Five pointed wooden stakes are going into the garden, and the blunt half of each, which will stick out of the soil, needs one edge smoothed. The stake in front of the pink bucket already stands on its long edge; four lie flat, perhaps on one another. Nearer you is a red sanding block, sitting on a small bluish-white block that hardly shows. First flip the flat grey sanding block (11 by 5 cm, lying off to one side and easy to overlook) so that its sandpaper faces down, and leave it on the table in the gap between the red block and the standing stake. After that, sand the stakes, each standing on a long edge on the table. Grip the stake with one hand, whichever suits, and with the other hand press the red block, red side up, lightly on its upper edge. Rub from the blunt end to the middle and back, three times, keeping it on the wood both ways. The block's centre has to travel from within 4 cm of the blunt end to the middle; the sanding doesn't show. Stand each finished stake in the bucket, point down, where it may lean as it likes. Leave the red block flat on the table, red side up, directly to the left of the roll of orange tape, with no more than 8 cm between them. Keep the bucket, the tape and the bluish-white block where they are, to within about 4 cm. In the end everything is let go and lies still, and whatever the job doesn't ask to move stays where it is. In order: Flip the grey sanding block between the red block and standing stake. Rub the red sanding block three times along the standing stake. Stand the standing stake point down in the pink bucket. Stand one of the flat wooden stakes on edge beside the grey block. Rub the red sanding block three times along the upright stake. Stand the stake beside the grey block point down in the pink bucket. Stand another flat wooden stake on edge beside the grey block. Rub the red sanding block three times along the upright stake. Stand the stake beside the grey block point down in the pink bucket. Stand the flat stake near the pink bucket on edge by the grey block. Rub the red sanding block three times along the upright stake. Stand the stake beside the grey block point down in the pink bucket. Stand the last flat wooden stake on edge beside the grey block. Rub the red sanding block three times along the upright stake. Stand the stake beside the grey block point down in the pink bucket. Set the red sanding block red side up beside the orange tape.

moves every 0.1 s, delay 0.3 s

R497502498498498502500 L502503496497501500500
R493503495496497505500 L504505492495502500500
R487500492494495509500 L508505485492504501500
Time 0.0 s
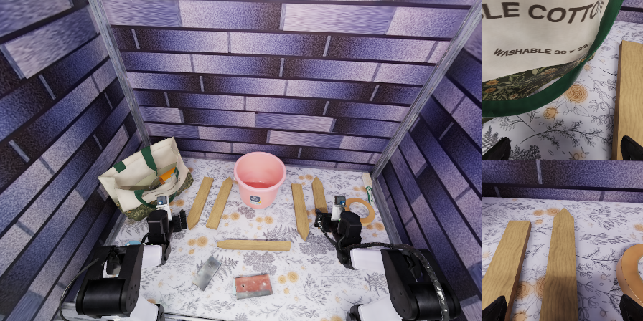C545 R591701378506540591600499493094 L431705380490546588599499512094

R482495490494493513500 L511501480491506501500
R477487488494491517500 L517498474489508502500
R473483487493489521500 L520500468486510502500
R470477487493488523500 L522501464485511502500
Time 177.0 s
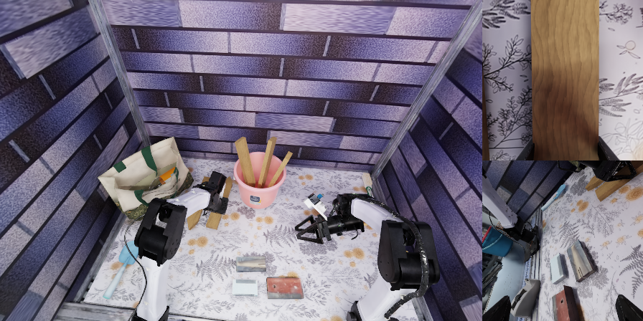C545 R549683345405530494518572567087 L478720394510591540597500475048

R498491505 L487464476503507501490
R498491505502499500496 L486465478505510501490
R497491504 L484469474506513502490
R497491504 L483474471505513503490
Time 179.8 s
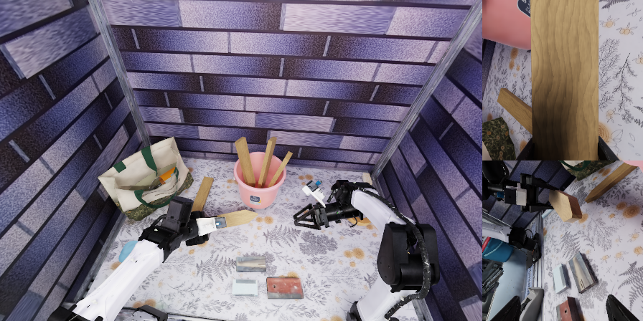C545 R547673351405531495520571567070 L475686355542572555516553417048

R495500509 L542480510514515501490
R494500508 L539478511514514501490
R495500509 L537478510513513501490
R495500508 L528480508511510500490
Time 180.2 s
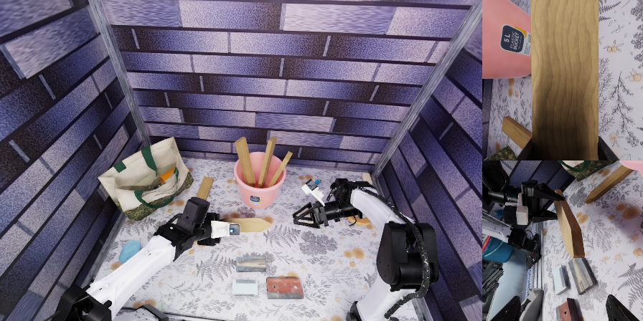C545 R546673352405531495520572567070 L486688355547572551500558419048

R496500508501499501494 L524482506510508499490
R495500507501499501494 L521483505509507499490
R495500507 L521484505508507498490
R496500507 L520483505508506498490
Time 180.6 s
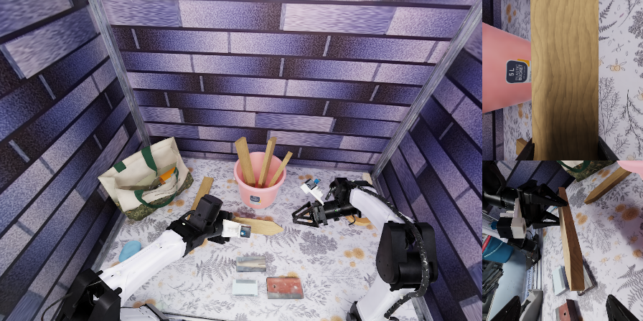C545 R546673353405531495520572567069 L495687356551570550488563423048

R496500507 L518483504508506498490
R496500507 L516483503507505497490
R496501506 L515483503506504497490
R497501505 L515484504506504497490
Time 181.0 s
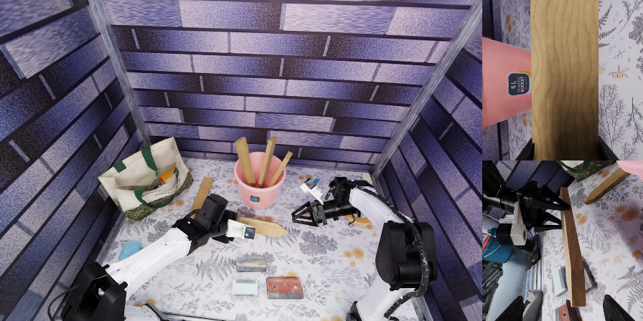C545 R545673353405531495520571567065 L500687357552570549483565425048

R498500504 L516484503506504497490
R499498502 L514485502505503497490
R499498501 L511485502505503497490
L509484503505502497490
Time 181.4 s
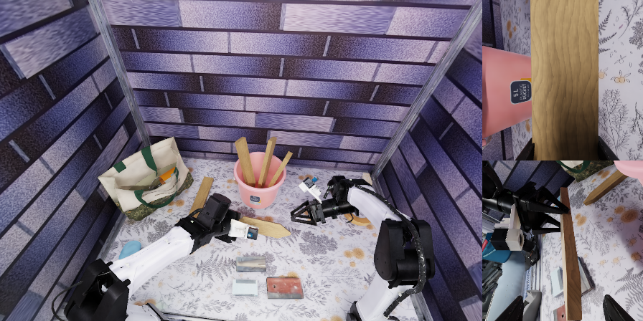C545 R545673355405532494520571567065 L502687357553570548480565427048

L508485503505502497490
L507485502505502496490
L507486502505502497490
L507487501504501497490
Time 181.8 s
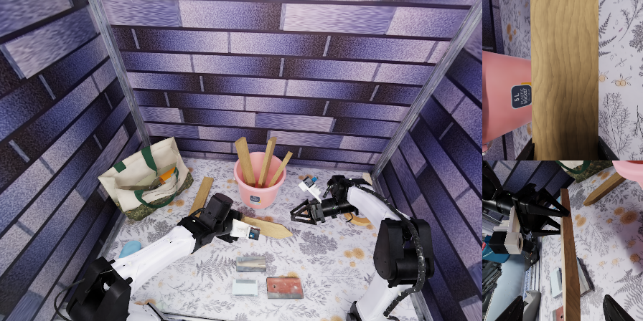C545 R545673355405531494519571568065 L503686357554570548479566427048

L506488501503501497490
L503490501503500498490
L500494501
L499496500
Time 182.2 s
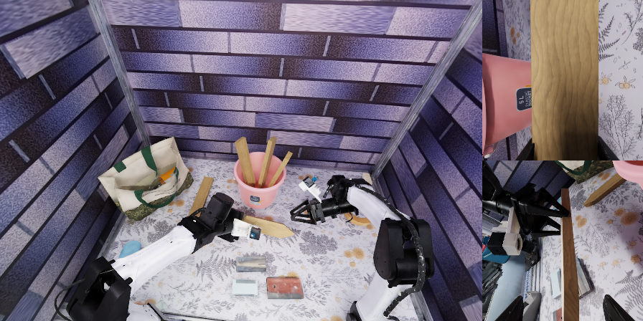C545 R544673355405531494519571568065 L505685357555568548479567429048

L499497499
L499499499
hold
L499502499
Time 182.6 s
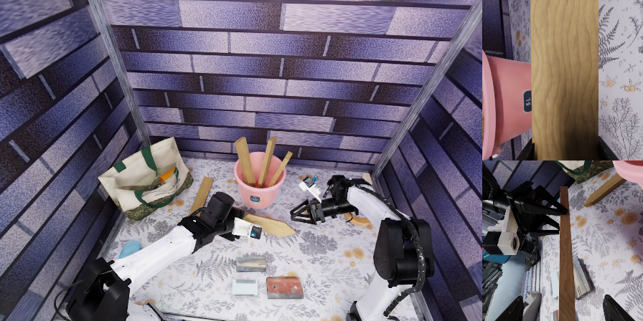C545 R544673355405531494519571568065 L506683357556566549480569431048

L499502499
L499502499
L499502499
L499502499
L499502499
L499502499
L499502499
L499502499
L499502499
L499502499
R498502501 L499502499
R496504502501501500500 L499503499
R492507501502501501495 L499502499
R489510499502502501495 L500502499
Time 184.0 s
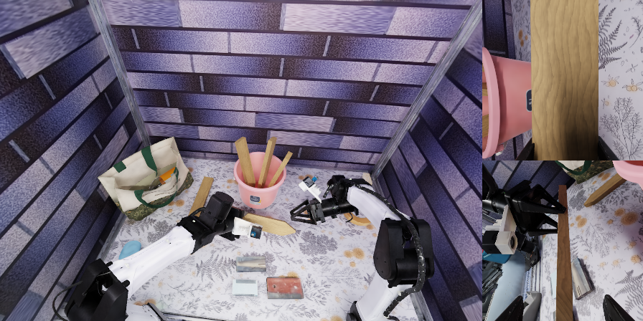C545 R544673355405531494519571568065 L505682358557565550481570431048

R485509495504501501490
R483506494505501501492
R487501498506502501495
R489501499505502501500
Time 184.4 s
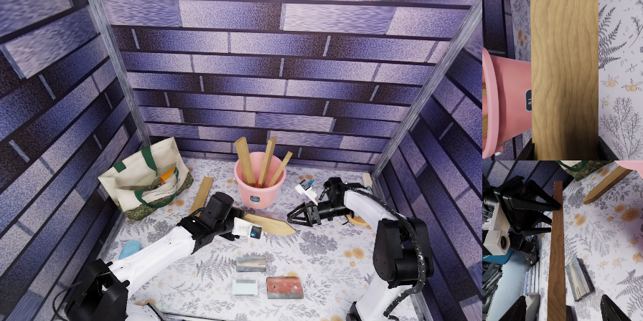C545 R542677354405531494519573566059 L505682357556566550481570431048

R492501499505502501500
R492502497504501501500
R494500498504501500500
R495499499504500500500
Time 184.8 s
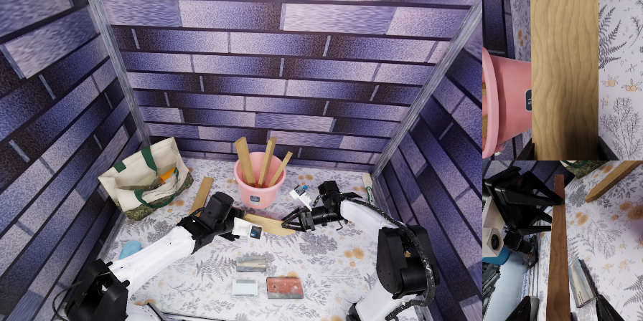C545 R537680352405530494519572566053 L505682357556566550481569431048

R496499498504500500500
R497500496503500500500
R498500496503500500500
R499498497504501500500
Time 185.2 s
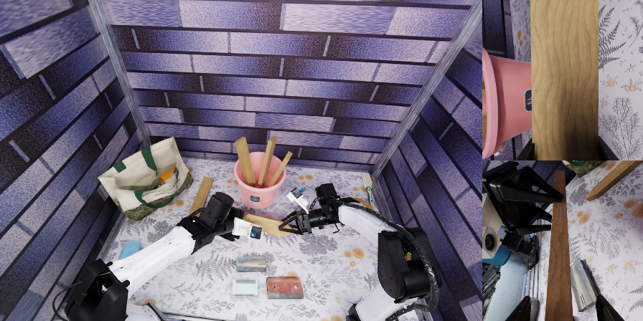C545 R535682350405530494519573566053 L505683357556566550480569431048

R499498497504500500500
R499497498504500500500
R500497500504500500500
R501497500504501499500
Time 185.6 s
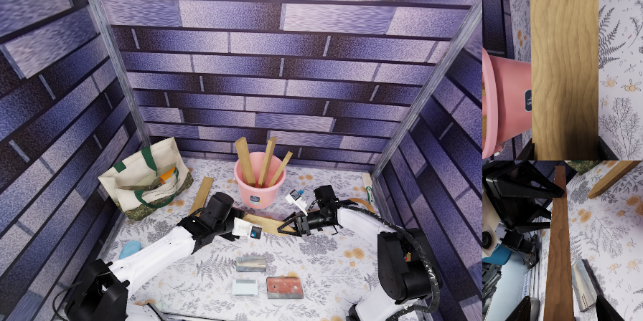C545 R534683349405530493518574565053 L505683357556566550480569431048

R501497500504501499500
R501497500503500499500
R501497500504500499500
R501498500503500499500
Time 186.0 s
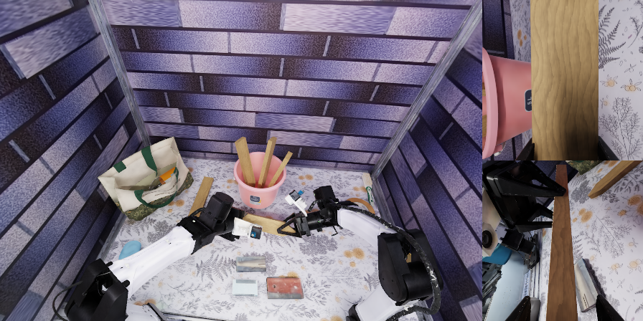C545 R534683348405530493518573565053 L505683357556566550480569431048

R501498501503500499500
R501500501502500499475
R501501501501500499475
R501501501501500499460
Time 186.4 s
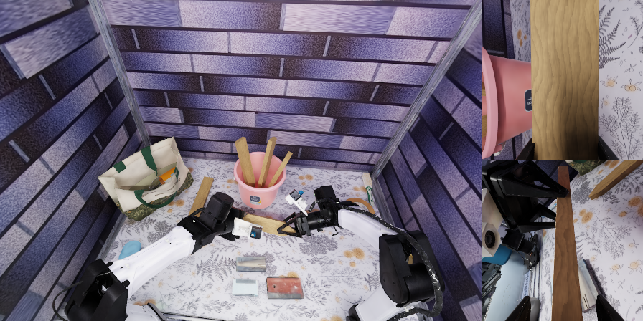C545 R534682348405530494518573566053 L505683357556566550480569431048

R501500501500501500471
R500498501500500501482
R500498501500500501482
R500498501500500501482
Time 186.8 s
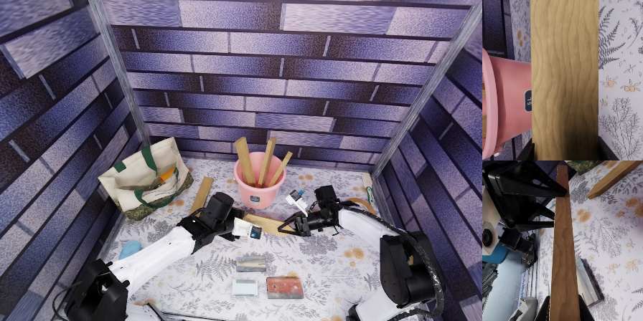C545 R534682348405531494519571567018 L505683357557566550480569431048

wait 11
L499501500499500500507
hold
R499499501 L497500498499500500516
L495500495498500501516
L491497488496499501523
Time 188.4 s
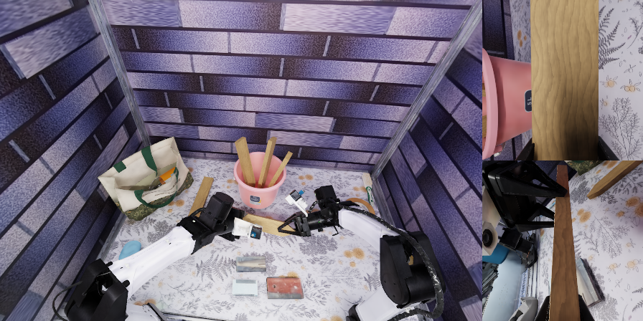C545 R534682348405531494519571567018 L506683357557566550480569431048

R500501500501500500490 L487494482495499501514
R502504500503500499490 L489492474492496501507
R503506500506499499490 L493493469489494501500
R507511499511498497490 L504502464484492502500
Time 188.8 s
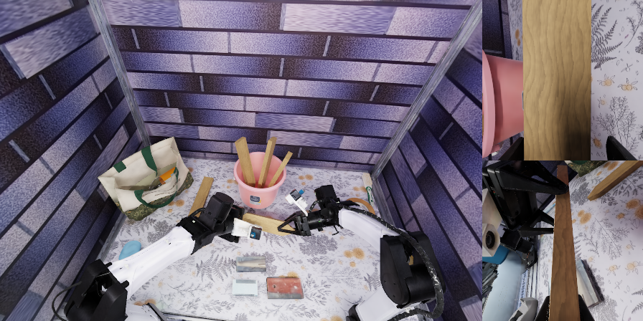C545 R534682349405530494519571568018 L505683356556567549480568430072

R510516499515498496490 L514505461481491501500
R513521499517499495490 L521509464481490501500
R515526498518499493490 L524514468481490501500
R515527498519499492490 L524520473481490502500
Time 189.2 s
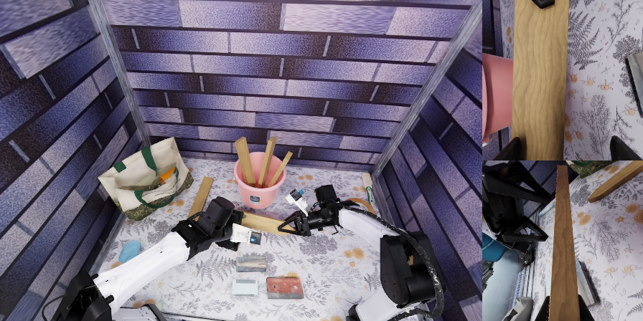C545 R534682349405530495517566573018 L504681347553572545483561423076

R516525499520499492490 L523522474481491502500
R516525499521499492490 L525520474481491502500
R517525498521499492490 L526518474482492501500
R517524498521499492490 L527520473482493501507
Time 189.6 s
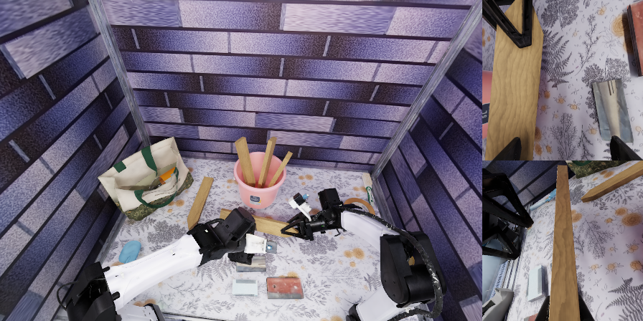C545 R538687349406533499518553583018 L513685336550579535487547413076

R517523499521500492490 L526522473482493501507
R516523499521500492490 L527522473481494501500
R516524499521500492490 L528523472481494501507
R517524500521500492490 L528524472481495501507
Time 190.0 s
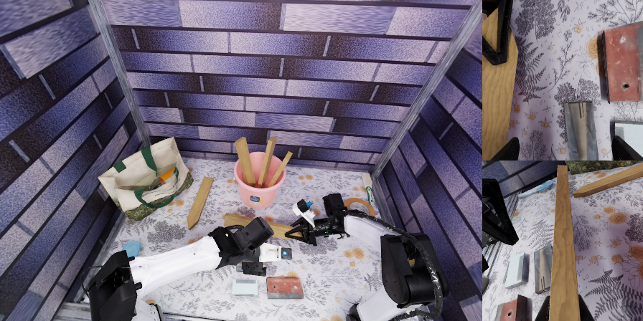C545 R542692349407537504519536591018 L522691328546585525492532406080

R516523500519500492490 L525524473482496501500
R515525499517500492490 L524525475483496501506
R515528498516500492490 L524526476484497501506
R513529496511501493490 L521523480487498501500
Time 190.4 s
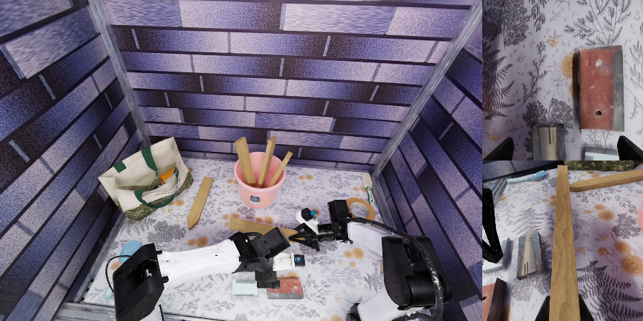C545 R546698349409540511520518596018 L531700320543589514497517401088

R511529495507501494490 L518520484490499500500
R508525495502501495490 L510512489493500500500
R506523494498502495490 L507506493496501500500
R505518494497502496490 L504502495497502500500
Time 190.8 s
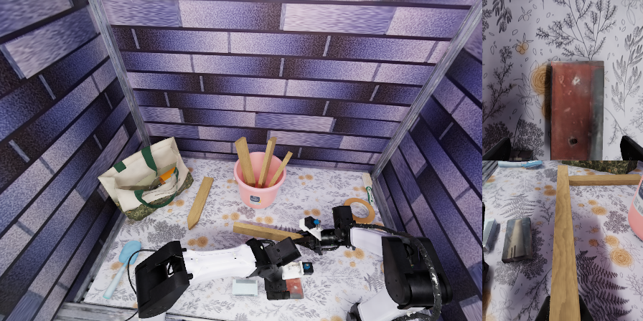C545 R549703348410541517520502598018 L537709314539592504500504400093

R504516494497502496490 L504501495497502500500
R504514494496502496490 L503502495497502500500
R504514493496502496490 L503502495497502500500
R504514493496502496490 L503502495497502500500
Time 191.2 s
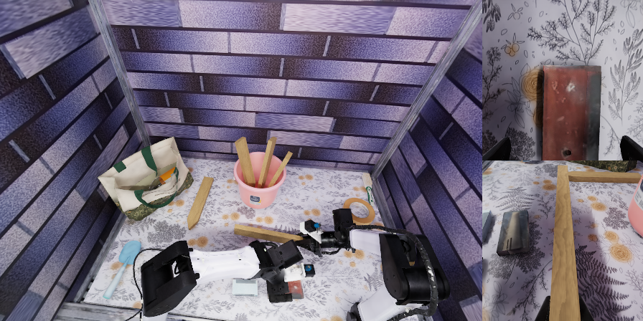C545 R550706348411541518520499598018 L538711313539592502501502400093

R504514493496502496490 L502502496
R503513496497501497490 L502502497
R502510499 L502502499500501499500
R501510501500500499490 L501507500
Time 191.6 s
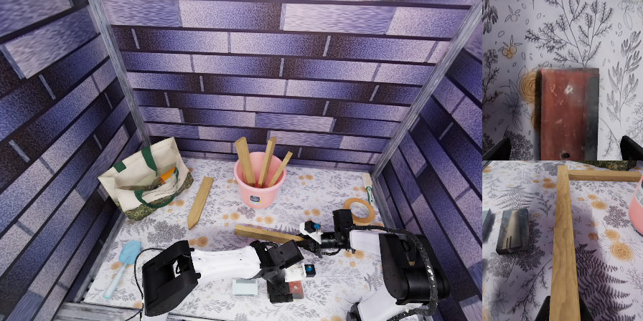C545 R550707348411542518520499598018 L539711312539592500501500400093

R501510502 L502511500
R501513501 L500516500
R501513500 L497520499
R500512500 L495520499
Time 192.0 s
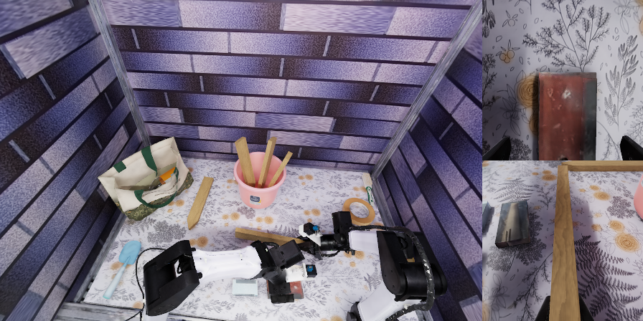C545 R551710347412544518521501598018 L540711312541591500500500400093

R500509500 L494517499
R500508500 L495515499
R500507499 L494515498
R500506499 L494513498
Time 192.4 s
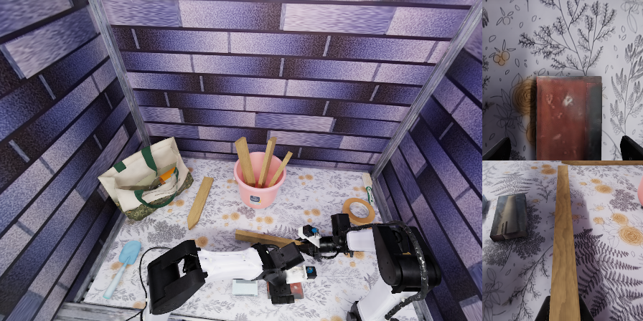C545 R551714347412544518521502598018 L541715312541591500500500400093

R500505499499500500490 L493513498499500502500
R500505498 L493511498
R500504498 L493510498
R500504498 L493509498
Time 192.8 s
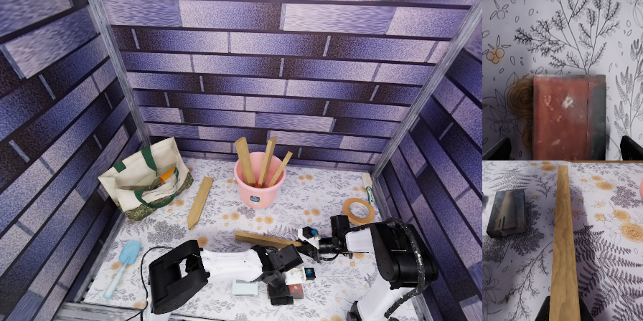C545 R551716347412544518521501598018 L540717312541591500500500400093

R500504498 L493508498
R500503498 L493508499
R500504498 L493508498
R500503498 L494506499
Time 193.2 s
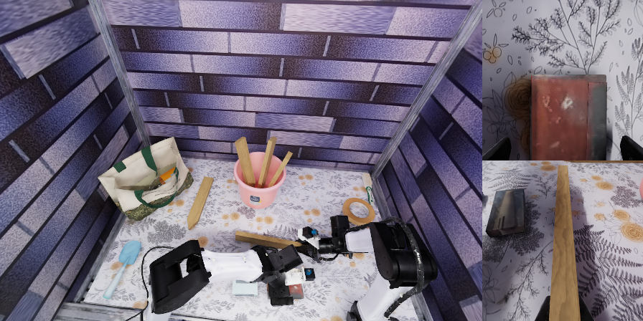C545 R551716347412544518521501598018 L540718312541591499500499400093

R500503498 L496504500
R500503498 L498501501
R500503498 L499501501
R500503498
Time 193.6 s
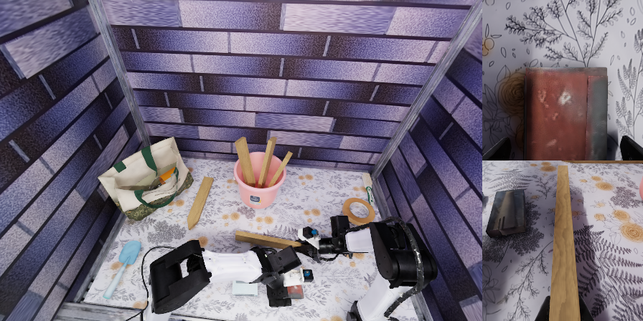C545 R551716347412543518521501598018 L539720311540592499500499400093

R501503498
R501503499
R501503499
R500503498 L499500499500500501460
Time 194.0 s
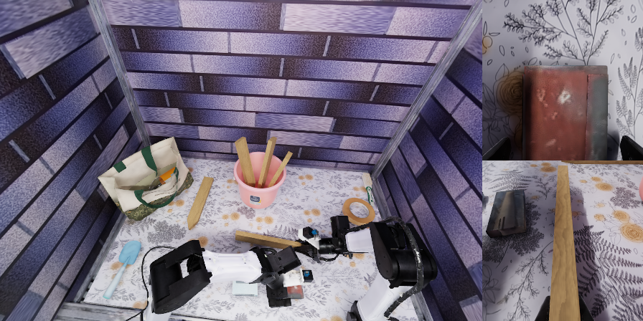C545 R551716347412543518521501598018 L539720311540592499500499400093

R501503499 L499500499500500502460
R501503499 L497496499500500502469
R501503499 L496493499499500503482
R501503499 L494485499499499503482
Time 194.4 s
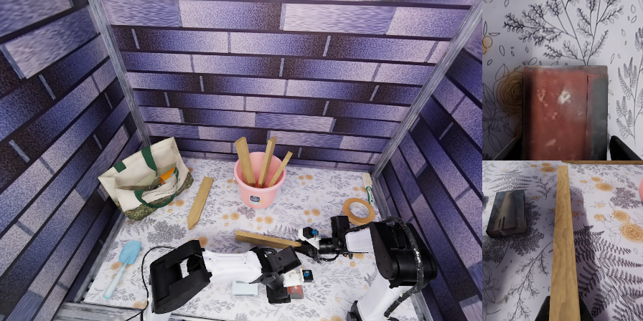C545 R551716347412543518521501598018 L539720311540592499500499400068

R501503499 L494477499499499504482
R501503499 L492466503499497503490
R501503499 L491455507500494502490
R501503499 L490445516501490499490
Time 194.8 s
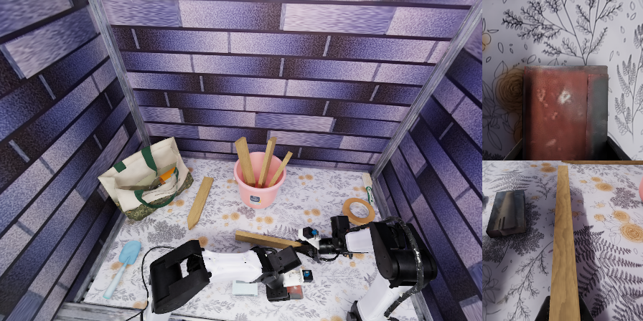C545 R551716347412543518521501598018 L538720311538593498500498400062

R501503499 L488439524503485497490
R501503499 L483444534504481496490
R501503499 L480452537504480497490
R501503499 L481463532503482498490
